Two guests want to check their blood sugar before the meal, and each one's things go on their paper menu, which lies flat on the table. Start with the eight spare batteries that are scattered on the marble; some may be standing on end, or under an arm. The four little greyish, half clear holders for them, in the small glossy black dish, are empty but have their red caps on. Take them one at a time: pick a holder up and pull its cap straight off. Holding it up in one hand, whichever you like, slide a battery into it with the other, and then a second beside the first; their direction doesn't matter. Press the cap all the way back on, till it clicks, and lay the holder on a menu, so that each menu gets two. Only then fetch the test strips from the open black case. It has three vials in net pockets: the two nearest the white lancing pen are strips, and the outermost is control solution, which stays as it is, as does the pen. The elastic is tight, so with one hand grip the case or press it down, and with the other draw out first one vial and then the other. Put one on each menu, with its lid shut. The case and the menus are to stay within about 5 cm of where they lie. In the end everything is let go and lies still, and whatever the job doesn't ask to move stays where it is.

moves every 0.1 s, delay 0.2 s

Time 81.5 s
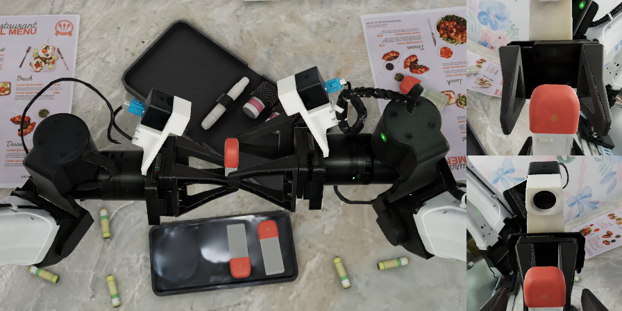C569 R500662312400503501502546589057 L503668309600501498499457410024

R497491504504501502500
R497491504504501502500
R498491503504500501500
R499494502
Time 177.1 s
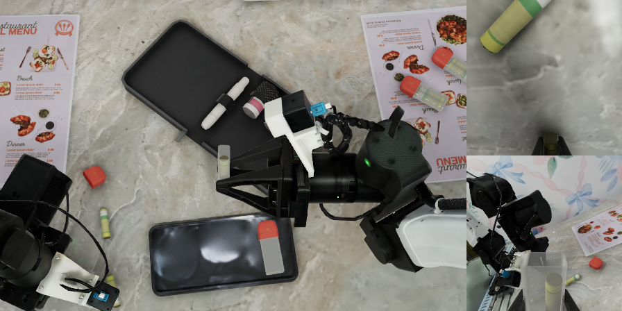C569 R497668309400502502502544590025 L439709287500600500460500408009

L537434517490479471492
L547435518485475463492
L554436517481475459492
L559434519478477456492
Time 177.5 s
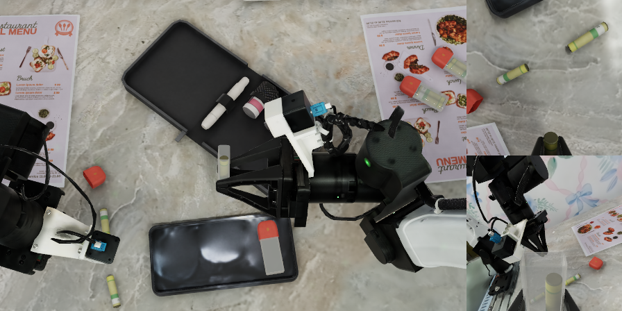C569 R497668309400502502502544590025 L448688298523597503478508403009

L561430521477478454492
L562427524475481454492
L562424525473484454492
L561422526471488455492
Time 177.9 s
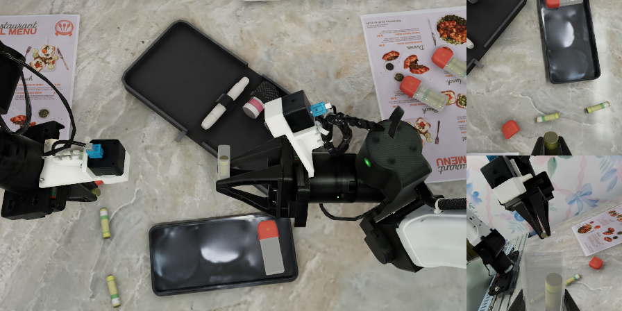C569 R497668309400502502502544590025 L464670308559580497501496400009

L559420527471491455492
L556430522474495461492
L554438517478498466492
L550457508485500475492
